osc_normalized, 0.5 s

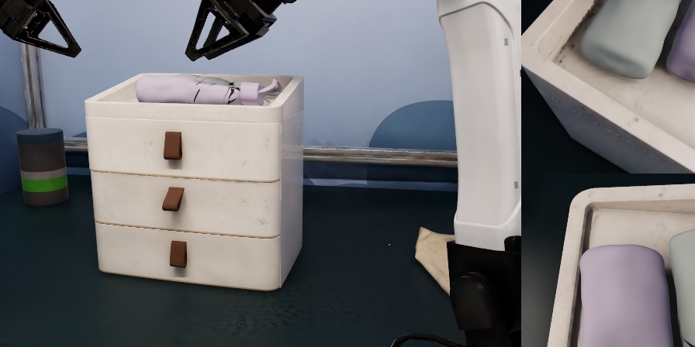R 275 27 303, -1 72 -69, 100 1 0, 67. L 308 232 304, 33 -69 -65, -90 -45 1, 67. Camera -396 -180 314, 95 19 -24, 20 -98 0

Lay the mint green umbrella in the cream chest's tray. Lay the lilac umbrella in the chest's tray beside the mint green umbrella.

[-0.004, -0.100, 0.021, 0.111, 0.007, -0.010, -0.47, 0.002, 0.000, -0.001, 0.000, 0.000, 0.000, -0.47]
